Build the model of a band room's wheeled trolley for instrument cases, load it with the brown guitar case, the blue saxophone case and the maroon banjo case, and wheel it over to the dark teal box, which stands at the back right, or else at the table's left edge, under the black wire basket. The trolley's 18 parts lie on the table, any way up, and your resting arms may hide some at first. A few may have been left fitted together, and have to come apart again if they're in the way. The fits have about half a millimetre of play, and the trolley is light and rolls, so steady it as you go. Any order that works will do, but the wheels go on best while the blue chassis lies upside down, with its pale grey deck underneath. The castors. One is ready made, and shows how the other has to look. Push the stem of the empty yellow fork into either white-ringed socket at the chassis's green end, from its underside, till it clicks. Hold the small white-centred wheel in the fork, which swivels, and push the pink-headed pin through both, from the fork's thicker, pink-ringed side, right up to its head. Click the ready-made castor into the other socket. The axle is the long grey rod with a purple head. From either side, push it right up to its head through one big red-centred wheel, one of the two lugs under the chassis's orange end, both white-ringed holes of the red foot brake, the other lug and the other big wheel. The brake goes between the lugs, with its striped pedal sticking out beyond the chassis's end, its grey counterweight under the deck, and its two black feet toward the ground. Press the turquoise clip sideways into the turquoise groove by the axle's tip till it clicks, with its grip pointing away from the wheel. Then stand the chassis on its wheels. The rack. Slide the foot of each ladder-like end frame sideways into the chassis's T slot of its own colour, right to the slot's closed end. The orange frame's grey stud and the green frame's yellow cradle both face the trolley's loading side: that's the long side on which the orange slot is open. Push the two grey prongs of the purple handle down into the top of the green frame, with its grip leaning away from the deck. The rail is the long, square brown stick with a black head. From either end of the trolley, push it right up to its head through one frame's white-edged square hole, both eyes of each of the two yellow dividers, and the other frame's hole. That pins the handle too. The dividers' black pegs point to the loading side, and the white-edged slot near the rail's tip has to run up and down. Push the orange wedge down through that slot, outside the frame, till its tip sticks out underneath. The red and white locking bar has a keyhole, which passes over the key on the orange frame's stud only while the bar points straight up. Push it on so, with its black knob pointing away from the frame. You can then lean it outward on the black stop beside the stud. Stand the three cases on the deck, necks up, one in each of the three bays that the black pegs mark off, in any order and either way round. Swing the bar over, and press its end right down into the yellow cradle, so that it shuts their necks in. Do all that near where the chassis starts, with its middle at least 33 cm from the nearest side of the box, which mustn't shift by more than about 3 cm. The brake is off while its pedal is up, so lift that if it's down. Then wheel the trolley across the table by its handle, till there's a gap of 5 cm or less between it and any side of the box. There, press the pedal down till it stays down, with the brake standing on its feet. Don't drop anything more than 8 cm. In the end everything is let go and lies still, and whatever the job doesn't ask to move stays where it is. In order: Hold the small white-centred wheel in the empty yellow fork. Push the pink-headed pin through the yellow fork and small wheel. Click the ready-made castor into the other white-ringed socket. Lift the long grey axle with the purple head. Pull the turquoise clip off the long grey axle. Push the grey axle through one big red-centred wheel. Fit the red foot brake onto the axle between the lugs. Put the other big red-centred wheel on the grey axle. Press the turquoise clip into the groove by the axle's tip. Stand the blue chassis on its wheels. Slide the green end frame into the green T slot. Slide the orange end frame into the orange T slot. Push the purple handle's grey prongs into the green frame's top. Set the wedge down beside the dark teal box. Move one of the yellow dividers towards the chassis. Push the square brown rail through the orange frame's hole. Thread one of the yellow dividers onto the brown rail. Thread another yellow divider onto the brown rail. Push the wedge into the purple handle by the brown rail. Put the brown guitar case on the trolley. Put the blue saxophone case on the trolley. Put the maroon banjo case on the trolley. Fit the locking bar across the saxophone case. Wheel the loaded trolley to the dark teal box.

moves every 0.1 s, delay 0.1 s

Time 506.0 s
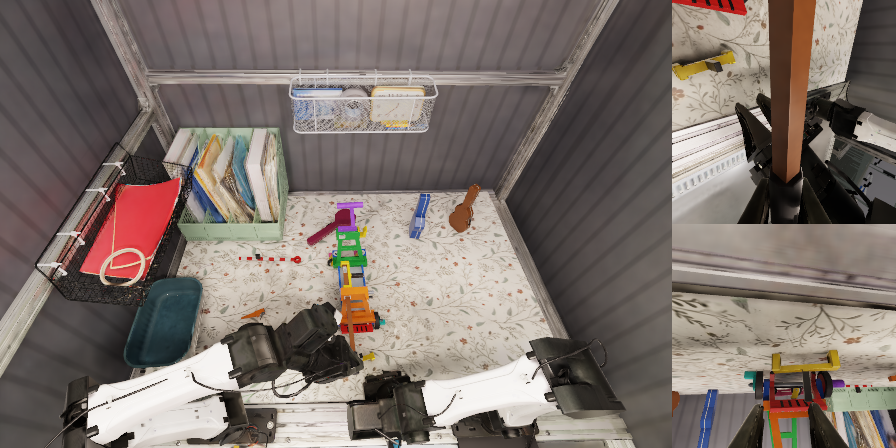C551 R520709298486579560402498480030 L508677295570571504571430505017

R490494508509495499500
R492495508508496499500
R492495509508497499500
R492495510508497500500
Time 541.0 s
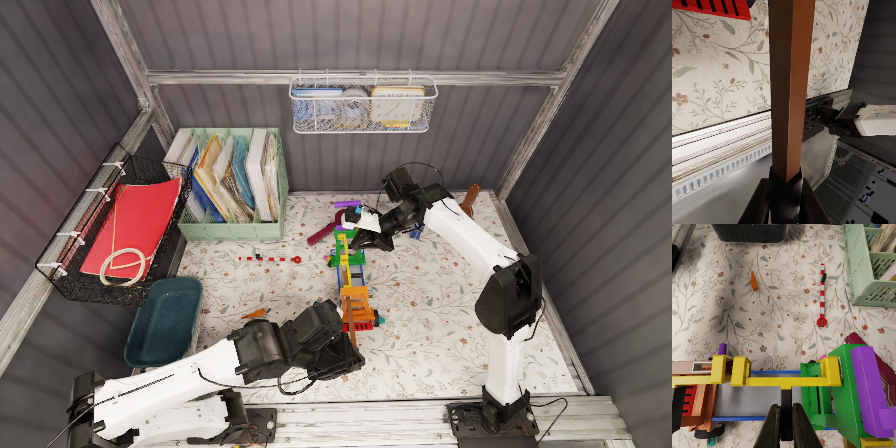C551 R508674368428570495492499600007 L508677296568573506573432507017

R499502501 L501500497
R499502501 L501500498
R499502501 L501501498
L500501498
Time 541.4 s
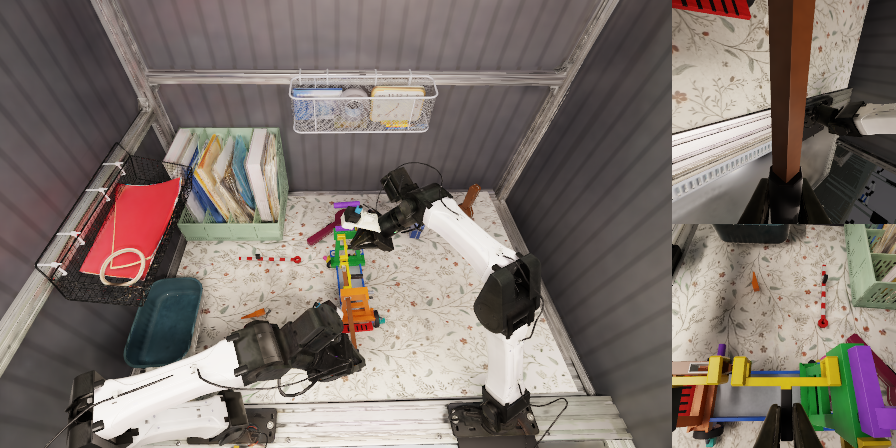C551 R507674368428570494491499600007 L509677296568573506573432507017

L500501498
L500500498
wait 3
R500501499499500499494 L501500497
R499501498 L501500495
R499501498 L501500496
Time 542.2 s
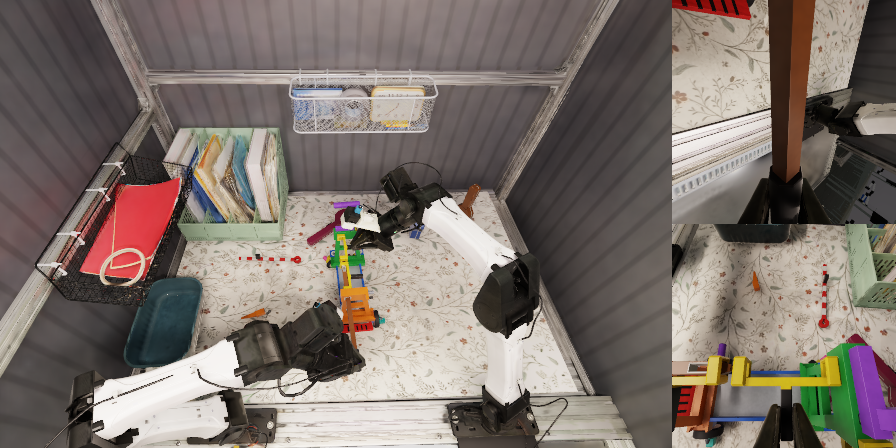C551 R507674368429570493491500600007 L509677296568573507573432507017

L501500497
L501500498
L501500498
L501500498
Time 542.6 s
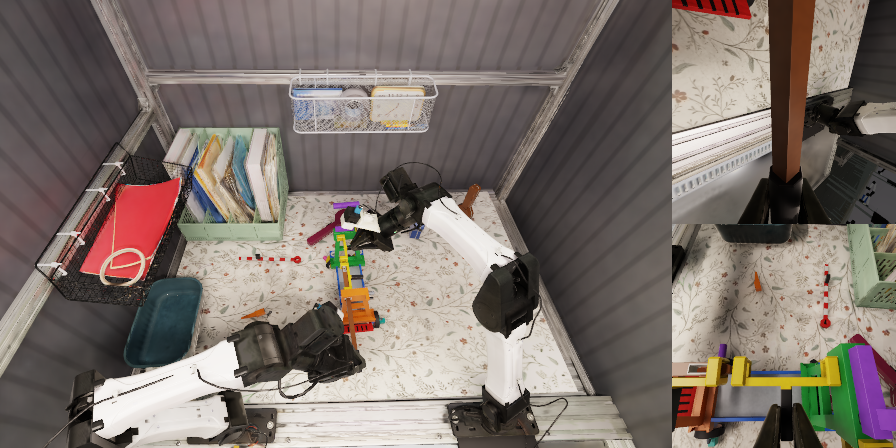C551 R507674368429570493490500600007 L509677296567574507573432507017

L501500498
L501500498
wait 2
R501501502
R501501502
R501501502
R501501502
R501501502 L501499502500498500490
R501501502 L502499505
L503499507501497500490
L503499508501497501490
L502499509
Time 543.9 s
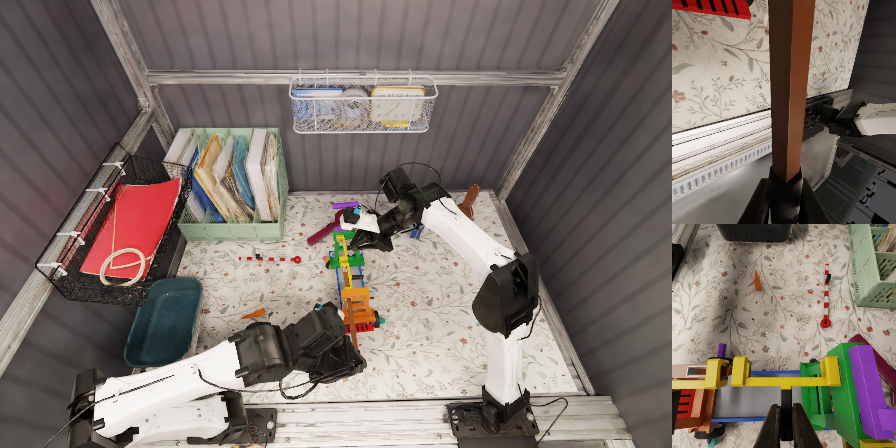C551 R507674368429570493490500600007 L509677296567574507573432507017

L501498509
L500498511
L500498512500497500490
L500498510
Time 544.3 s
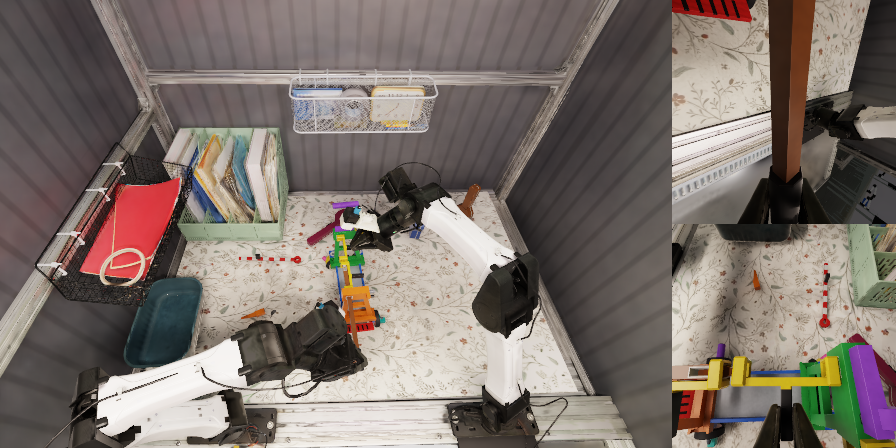C551 R507674368429570494491499600007 L510677297567574508573432508017

L499499508
R499498497 L498499507
R499497497 L498499507
R500497497 L498499507
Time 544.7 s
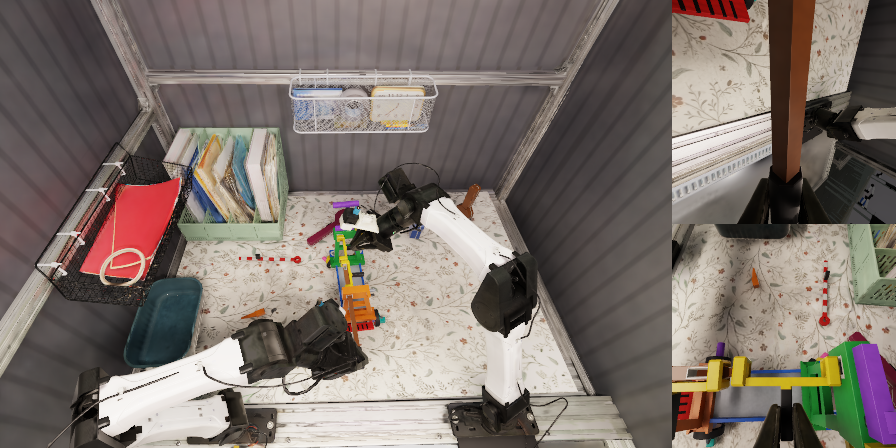C551 R507675369430571494491500600007 L510677297567573508573432508017

R500497498 L498499507
R500497498 L498499506
R500497497 L498500505
R500497497 L498501504
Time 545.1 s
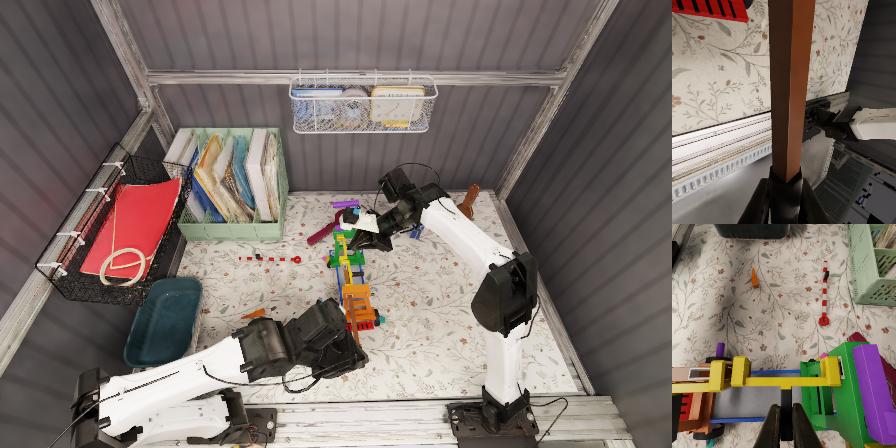C551 R507675369430571494491499600007 L510677298568573507573432509017

R500497497 L498500504
R500497497 L498500503
R500498497 L499500503
R500498497 L499500503
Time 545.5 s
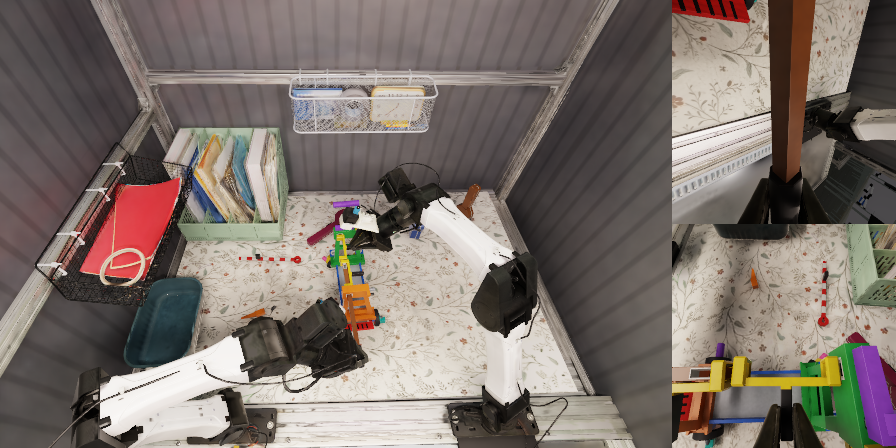C551 R507675369429571494491499600007 L510677298567574507573432509017

R500498497 L499500503
R501498497 L499500502
R500498498 L499500502
R501498498
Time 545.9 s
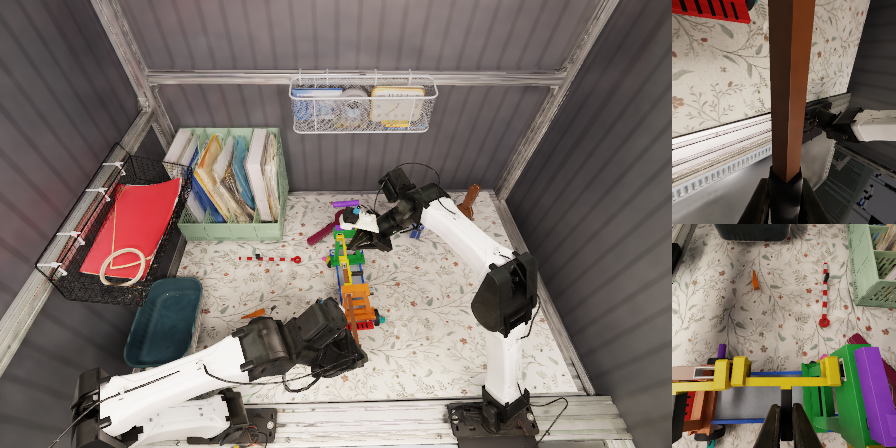C551 R507675369429570493491500600007 L510677298567574508573432509017

R501499499
hold
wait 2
L500500498
L501500495
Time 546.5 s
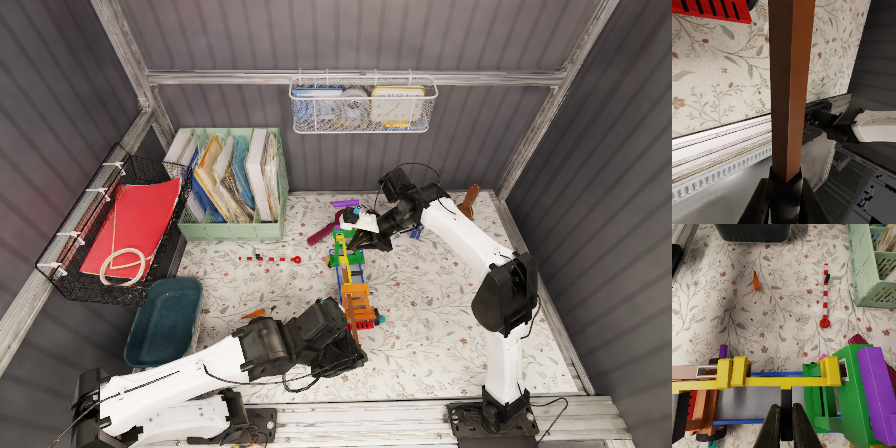C551 R507675368429570493491500600007 L510677298567574508573433509017

L501500495
L500499496
L500499498
L500498498
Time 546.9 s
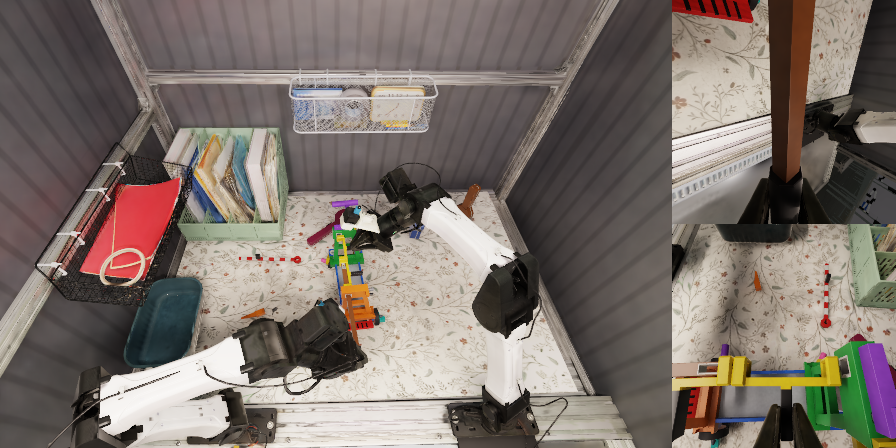C551 R507674368429570493491500600007 L510677298566574509574433509017

L500498498
L500499497
L500499498
hold
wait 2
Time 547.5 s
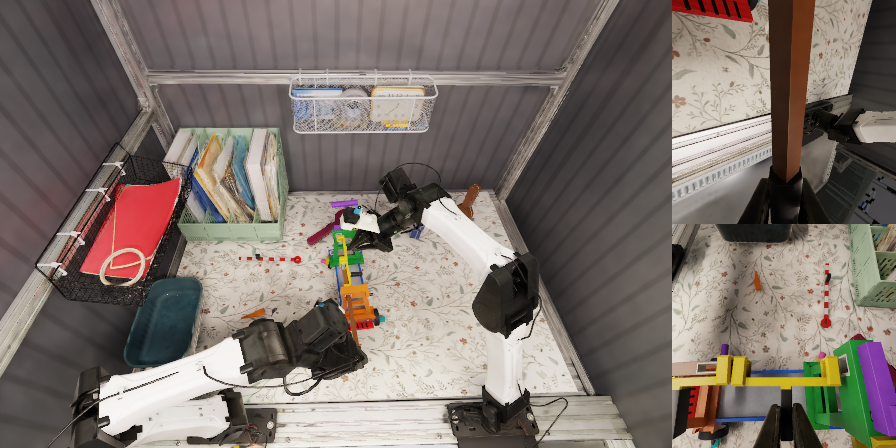C551 R507674368429570493491500600007 L510677298566574509574433510017

hold
hold
hold
hold
